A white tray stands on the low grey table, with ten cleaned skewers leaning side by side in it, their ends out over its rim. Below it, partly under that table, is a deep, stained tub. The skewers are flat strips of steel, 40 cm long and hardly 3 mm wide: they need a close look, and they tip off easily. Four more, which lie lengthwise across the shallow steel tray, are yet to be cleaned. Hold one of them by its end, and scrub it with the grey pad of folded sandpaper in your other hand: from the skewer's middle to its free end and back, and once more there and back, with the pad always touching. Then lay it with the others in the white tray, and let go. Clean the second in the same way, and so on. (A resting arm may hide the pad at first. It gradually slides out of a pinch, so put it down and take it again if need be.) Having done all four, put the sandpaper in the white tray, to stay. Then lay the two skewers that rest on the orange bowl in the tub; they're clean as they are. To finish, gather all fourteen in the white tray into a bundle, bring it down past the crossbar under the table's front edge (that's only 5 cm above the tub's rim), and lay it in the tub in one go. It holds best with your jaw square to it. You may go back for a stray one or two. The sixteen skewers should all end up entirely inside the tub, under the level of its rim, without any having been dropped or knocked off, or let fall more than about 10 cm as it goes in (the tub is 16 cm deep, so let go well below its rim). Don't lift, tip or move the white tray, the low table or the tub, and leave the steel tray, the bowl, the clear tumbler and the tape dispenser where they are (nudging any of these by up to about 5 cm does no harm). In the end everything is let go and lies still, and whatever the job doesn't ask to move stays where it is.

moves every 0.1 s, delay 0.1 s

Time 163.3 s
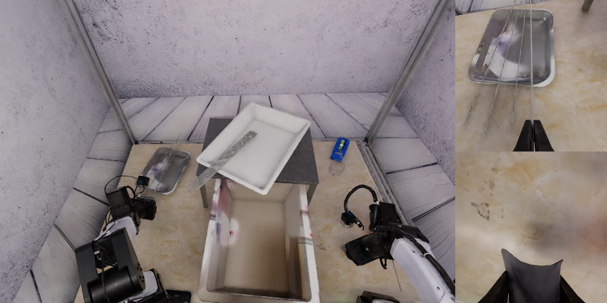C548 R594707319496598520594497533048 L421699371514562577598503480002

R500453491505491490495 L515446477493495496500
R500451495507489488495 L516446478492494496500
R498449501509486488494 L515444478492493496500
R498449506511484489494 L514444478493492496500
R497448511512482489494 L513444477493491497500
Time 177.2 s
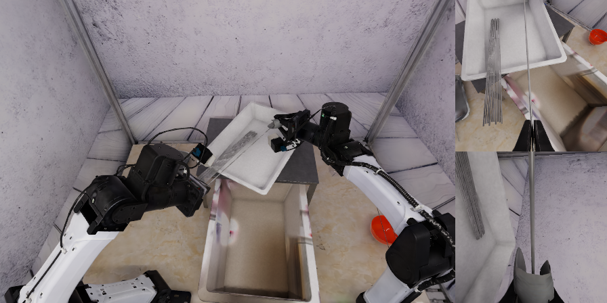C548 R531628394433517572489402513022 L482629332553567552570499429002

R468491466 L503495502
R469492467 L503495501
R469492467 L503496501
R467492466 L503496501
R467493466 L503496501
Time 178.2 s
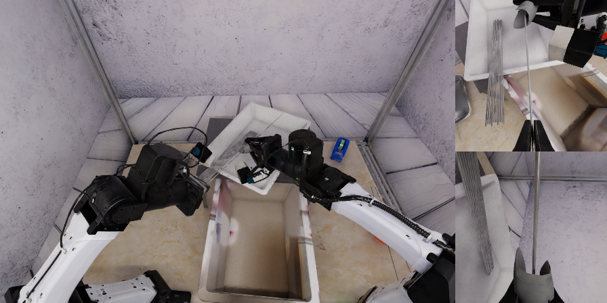C548 R507627369433518572486402511022 L482629332553567553571500430002

R481496480499499503500 L503498499
R490496489499498503500 L502498499
R496496495499497503500 L502498499
R507497508499497503500 L502498498
R517497518499497503500 L502499498
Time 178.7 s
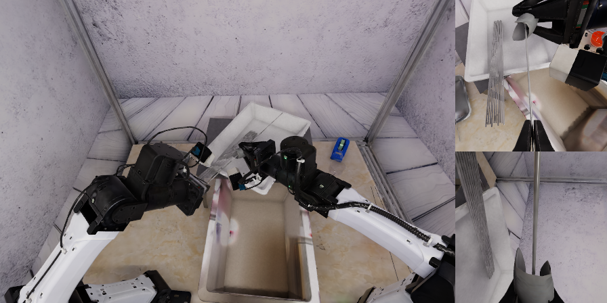C548 R503627366435517574487402511022 L482629332553566553571500430002

R520497522499496503500 L501499498
R526498528 L499500497
R529499533 L496500495
R528500535 L496501495
R527501536 L495502496
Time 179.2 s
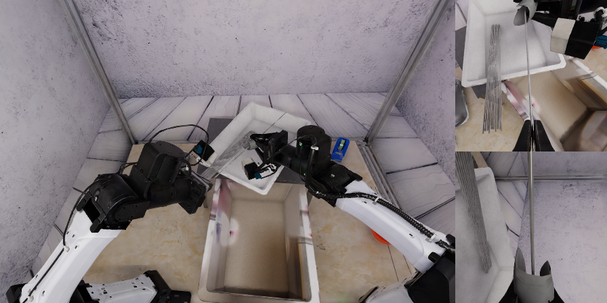C548 R513625374432515571490401512021 L484628333555565553570499428002

R526502536 L495502497
R525502535 L496503498
R527502535 L497503499
R527503535 L497503499
R524504531 L498503500
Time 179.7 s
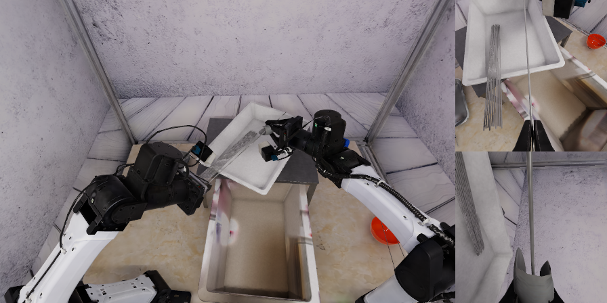C548 R525624387432514572491401511021 L483627332555565553570499428002

R518504524 L498503500
R512504517 L499503501
R501502506 L499502501
R493501498 L500502502
R481501485 L500502502
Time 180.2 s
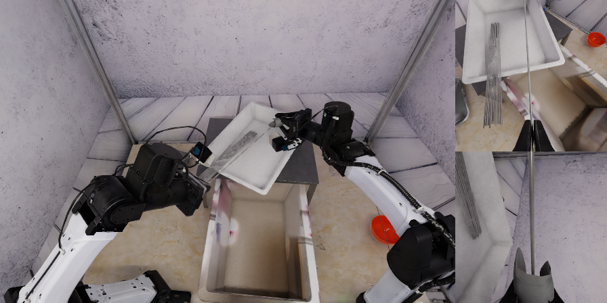C548 R533626395433515573490401512021 L482628332555565552570499428002

R473501475 L500501502
R469500470 L500501502
R465494465 L502499503
R466491464 L503497504
R467492464 L504498503
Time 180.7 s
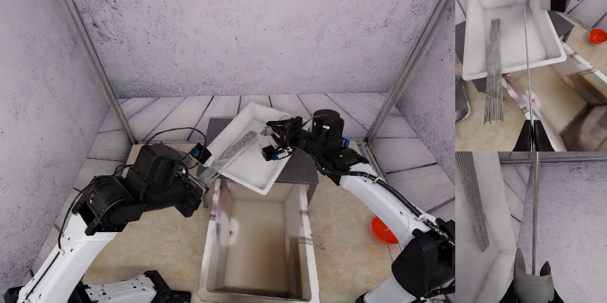C548 R524628387433518572488402513021 L481629331553567552570499429002

R466492463 L504498503
R465492464 L503497503
R468493467 L503498503
R467494467 L503497502
R466494465 L503498501
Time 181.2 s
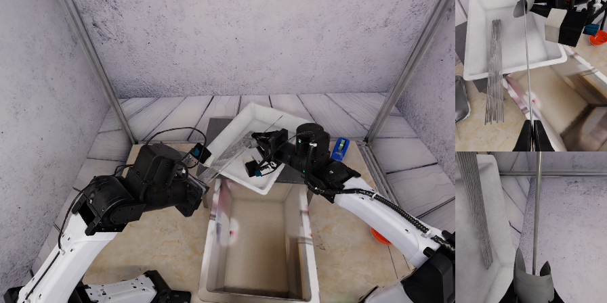C548 R512627374433518572487402512021 L481629332553567552570500429002

R474495473 L503498501
R477496476 L501498502501500499500
R478497478499499503500 L500499503500499499500
R477498477 L497500504500498499500
R476499476499497502500 L495500506500497500500
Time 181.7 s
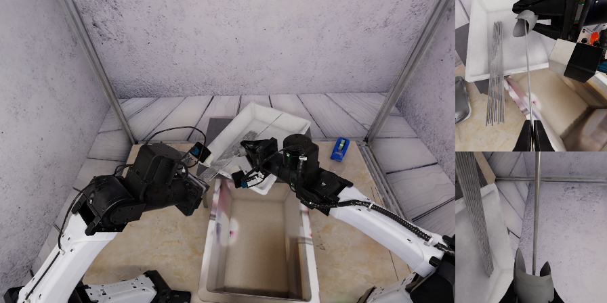C548 R504626366434517574487401511021 L481628332553566553571500430002

R479499479499497502500 L493500507500496500500
R483499483 L492500509500495500500
R488500487 L489500510500493500500
R491500491 L487501510500492501500
R494500493 L485502510500492502500
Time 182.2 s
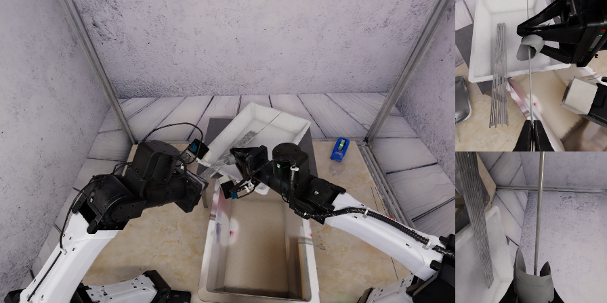C548 R497626359432516572487401510021 L481627334553565555573498431002

R495500496 L485503507499492502500
R496500496 L484504507499492503500
R497500497 L483505506499492503500
R497500498 L481506506498491503500
R497500497 L483506505498492503500
